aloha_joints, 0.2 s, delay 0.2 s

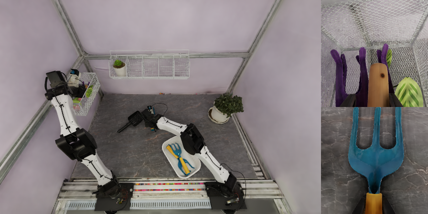R joints 49 149 127 -36 24 31, 454 117 17, 61 10 -78, 18 -98 2, 20. L joints 30 112 126 -53 19 27, 478 523 328, 79 9 -61, -2 -99 -17, 39. Camera -112 50 868, 64 0 -77, -1 -100 0
[0.531, 1.956, 2.192, -0.920, 0.335, 0.469, 0.43, 0.856, 2.602, 2.218, -0.634, 0.416, 0.539, 0.22]

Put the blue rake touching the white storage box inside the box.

[0.515, 1.882, 2.249, -0.843, 0.360, 0.407, 0.44, 0.893, 2.041, 1.615, -0.500, 0.406, 0.466, 0.00]
